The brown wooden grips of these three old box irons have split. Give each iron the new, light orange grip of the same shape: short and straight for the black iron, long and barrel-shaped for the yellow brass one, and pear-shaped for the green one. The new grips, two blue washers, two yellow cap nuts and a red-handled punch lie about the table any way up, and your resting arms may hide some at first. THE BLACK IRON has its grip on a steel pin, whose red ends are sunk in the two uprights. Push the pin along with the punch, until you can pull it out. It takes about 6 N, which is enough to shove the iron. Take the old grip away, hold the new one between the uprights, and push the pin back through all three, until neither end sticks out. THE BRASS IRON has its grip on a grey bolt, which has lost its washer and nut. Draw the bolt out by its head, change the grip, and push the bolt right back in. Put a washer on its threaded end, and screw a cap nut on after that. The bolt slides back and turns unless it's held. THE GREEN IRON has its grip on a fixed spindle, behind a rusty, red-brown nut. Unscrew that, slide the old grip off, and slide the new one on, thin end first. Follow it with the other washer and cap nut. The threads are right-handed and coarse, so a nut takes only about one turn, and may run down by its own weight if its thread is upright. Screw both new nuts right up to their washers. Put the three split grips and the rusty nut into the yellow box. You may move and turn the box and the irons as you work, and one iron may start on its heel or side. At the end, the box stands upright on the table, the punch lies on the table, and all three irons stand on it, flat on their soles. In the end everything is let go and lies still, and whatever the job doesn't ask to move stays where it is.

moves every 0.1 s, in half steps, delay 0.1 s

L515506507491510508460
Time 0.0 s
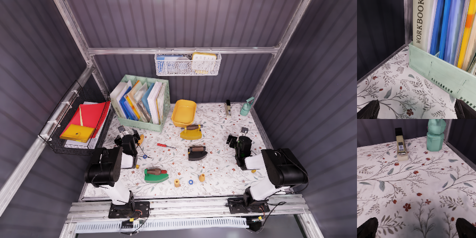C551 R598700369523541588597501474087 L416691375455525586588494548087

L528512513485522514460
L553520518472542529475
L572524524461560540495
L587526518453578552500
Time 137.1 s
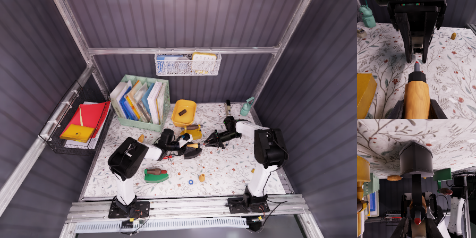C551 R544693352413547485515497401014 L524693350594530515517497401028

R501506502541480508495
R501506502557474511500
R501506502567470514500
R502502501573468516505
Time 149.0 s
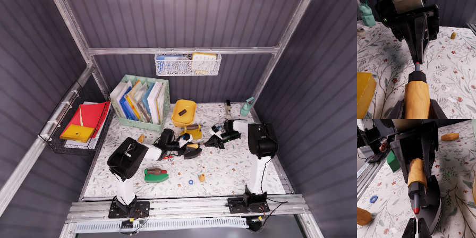C551 R543695355408532478485524596001 L524693350594530515517496401028

R500496500
R500494500
R498496499
R498494499
R500496500
R499494502
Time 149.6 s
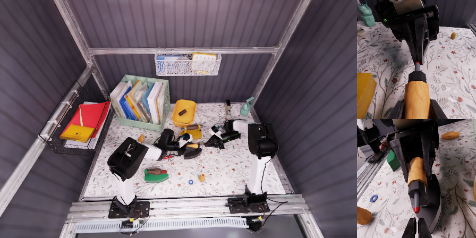C551 R543695355408533477485525596001 L524693350594530515517497401028

R499494502
R498494499
R498494499501498502500
R496492499
R496492501
R497492503
R497492503
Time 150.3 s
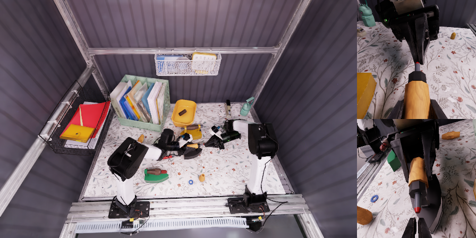C551 R543695354408532477485525596001 L524693350594530515517497401028

R497492503
R494494505
R491494508
R486494506
R479496506
R475496505
R474496504
R475494501
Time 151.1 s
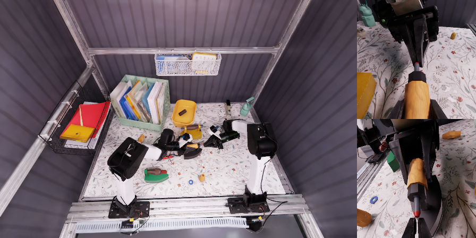C551 R542696355409533476485526595001 L524693350594530515517497401028

R474492496
R481486500505500506500
R485484502505500506500
R485482502506498506500 L502496499
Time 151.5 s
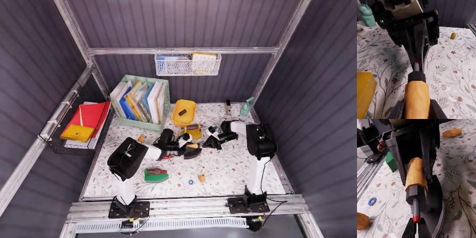C551 R540697354409534476485527595001 L524693350594530515517496401028

R485482502506498506500 L502494499
R483482501506498506500 L504496495
R483482501506498506500 L507498492
R483482501506498506500 L504500495
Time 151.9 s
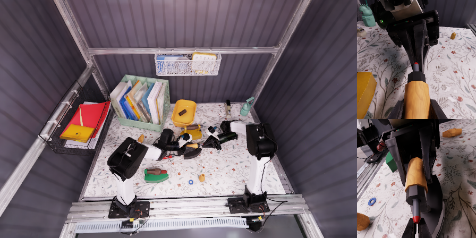C551 R539697354409534476485527595001 L524693350594530515517497401028

R482482499505500506500 L500504500
R482482499505500506500 L499504502
R482480499506498506500 L501504504498500501490
R482480499505498506500 L501500502
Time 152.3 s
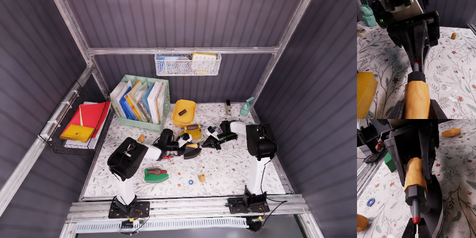C551 R539697354409534477486527595001 L524693350594530515517497402028

R480480496505498506500 L504496501
R480480496505498506500 L507494496500502500490
R478480496506498508500 L511492491
R479480494504496507500 L508496494
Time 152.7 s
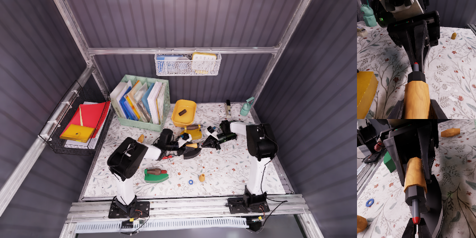C551 R538697355409535477487527595001 L523693351594530515517497402028

R479480494504496507500 L507498496
R479480494504496507500 L507498496
R481478494504496507500 L507498496
R481478494504496507500 L507498496
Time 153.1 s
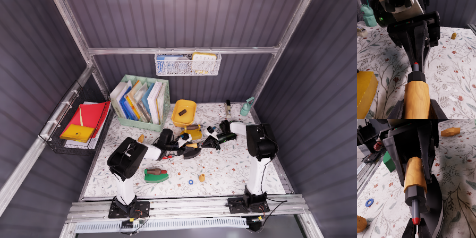C551 R538698354409535477487527595001 L523693351594530515517497402028

R481478494505496510500 L507498496
R481478494503496509500 L507498496
R483478495503496509500 L507498496
R483478495503498509500 L507498496
R483478495503498509500 L507498496
R483480495503498509500 L507498496
R483478495503496509500 L507498496
R483478495503496509500 L507498496
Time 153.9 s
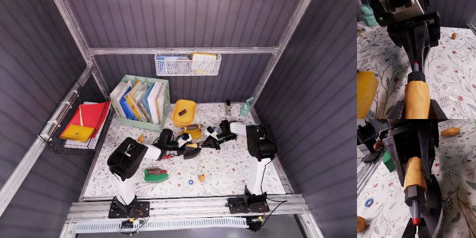C551 R538698354409535478487526596001 L523693351594529515517497402028

R483478495501496509500 L507498496
R483478495501496509500 L507498496
R489480495502496507500 L507498496
R497484495502496507500 L507498496
R511488497501498504500 L507498496
R523492501498500501500 L507498496
R522494504 L507500498
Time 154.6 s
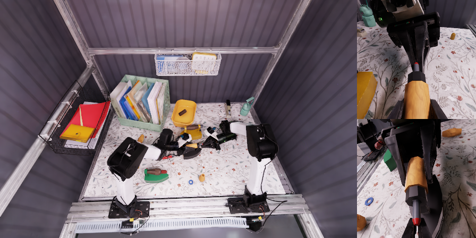C551 R538697354409536477485524596001 L523693350594529515516496401028

R528496513496504501500 L504498501
R532500518495506503500
R530500519493506502500
R527500514493506502500
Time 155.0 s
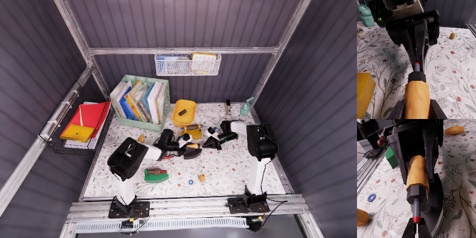C551 R540697353410537476484524596001 L524693350594530514516497401028

R522504509493504502500
R517498507494498505500
R513492506493494508500
R511492512493494508500
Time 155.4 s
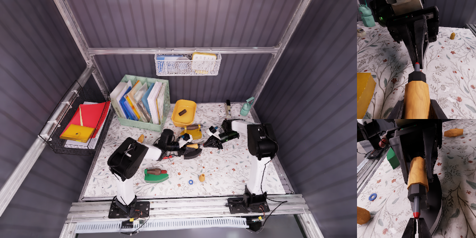C551 R541696354410536475482523596001 L524693350594530515517497401028

R512492516494498506500
R513492512494502505500
R514492510493504504500
R514492510493506504500
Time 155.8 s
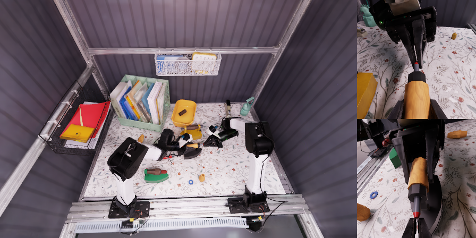C551 R541696355411535472478522595001 L524693350594530516517497402028

R514492510491506503500
R514492510491506503500
R514492510491506503500
R510494507491506503500
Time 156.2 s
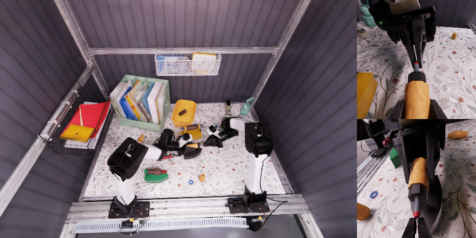C551 R541695355411534471478522595001 L524693350594530516517497402028

R507498504493504504500
R507514496
R507522496497498495500
R507522496500498494500
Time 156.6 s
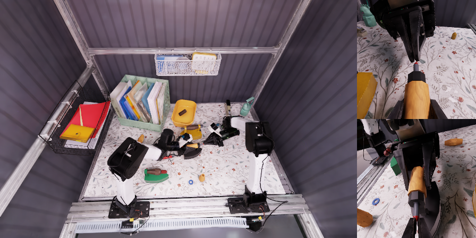C551 R542692356408529473480525595001 L524693350594530516517497402028

R505518497502498494500
R503516497502498494500
R504514495502496494500
R504512495502498494500
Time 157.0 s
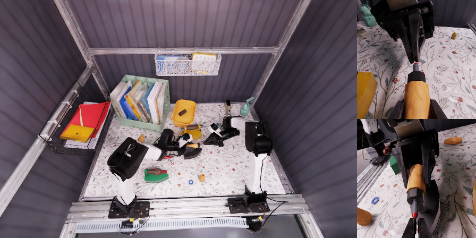C551 R542693357408530473480524595001 L524693350594530516517497402028

R502510494
R501506496
hold
R499496502
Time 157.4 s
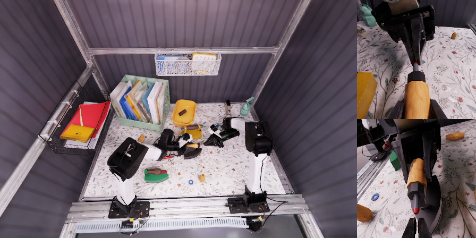C551 R542695356409532472480525595001 L524693350594530516517497402028

R499494502
R499494502
R499494502
R499494502
R499494502
R499494502
R499494502
R500494500
R502494501502504501500
R502492501
R502492499
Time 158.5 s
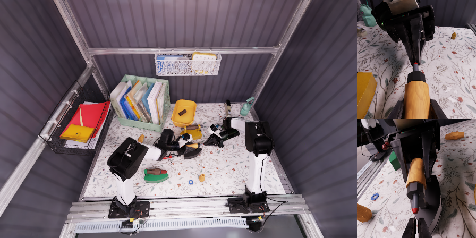C551 R542695356409532472480525595001 L524693350594530516517497402028

R502494499
hold
R496502499
R492502500
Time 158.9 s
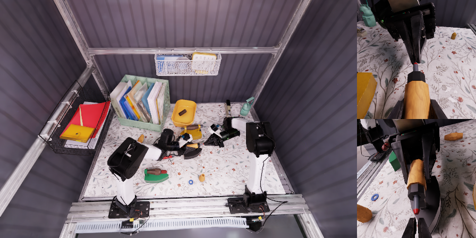C551 R543694356409533473481524595001 L524693350594530515517497402028

R486502498
R482500497
R476498495
R473498494
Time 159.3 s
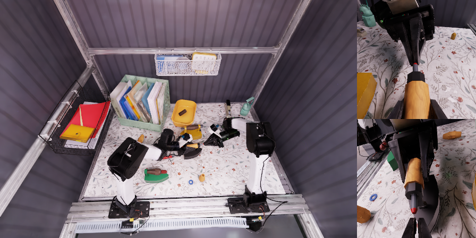C551 R542695356409533474482525595001 L524693350594530515517497402028

R473496492
R475496492
R475494492
R477492493502498507500
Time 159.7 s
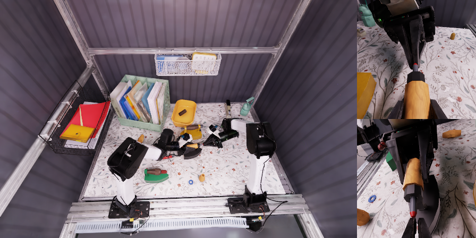C551 R541696356409534475484526595001 L524693350594530515517496401028

R477492493502498507500 L499502504
R476492495502496507500 L498504508
R475490492502496507500 L498500508
R475490494502496507500 L498496508
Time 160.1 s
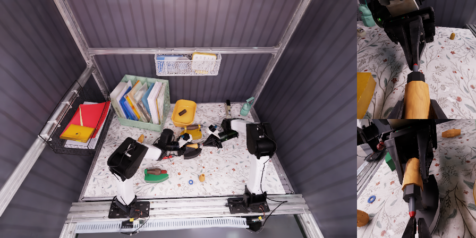C551 R541696356409535476484526595001 L524693350594530514516496401028

R475490494502498507500 L501496502
R475490494502498507500 L505496497
R475490492504498507500 L504498499
R477486493501498509500 L504502499
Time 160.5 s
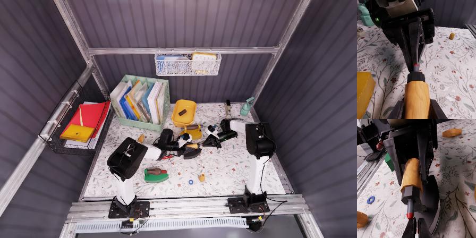C551 R539696356410535475484526595001 L524693350594530514516495401028

R481486492501498509500 L501504502
R481486492500498508500 L500506508
R480486492500498508500 L499504510
R480488492500498508500 L498502512
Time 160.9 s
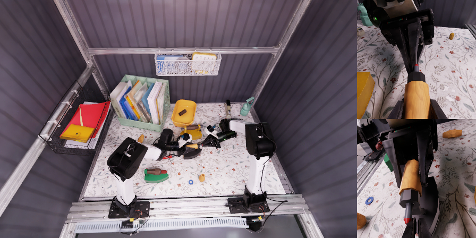C551 R538696356410535475483525595001 L524693349594530514516495401028

R482488490500498508500 L501500509
R484488491498500506500 L505500504
R486488490498500506500 L503500503
R486488490498498506500 L503502505
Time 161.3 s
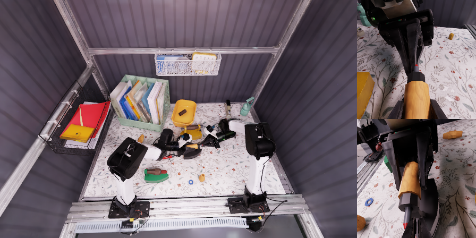C551 R537696356410535475483524595001 L524693349595530513516495401028

R488490492500498506500 L503500505
R490492493498498506500 L503500505
R494494494 L503500505
R497496495 L502502507
